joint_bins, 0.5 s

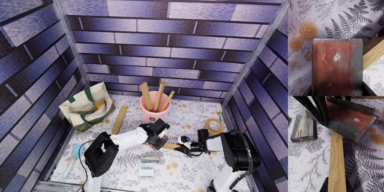R joints -2 102 32 -1 -64 -68, 268 -162 27, 18 89 -43, 98 -20 0, 18. L joints -51 110 80 -35 1 -1, 290 -44 67, 27 -32 -91, -77 -64 0, 62. Camera -115 51 885, 70 -1 -71, -1 -100 1

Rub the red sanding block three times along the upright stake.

128 128 128 128 128 128 0 164 99 91 134 143 162 117
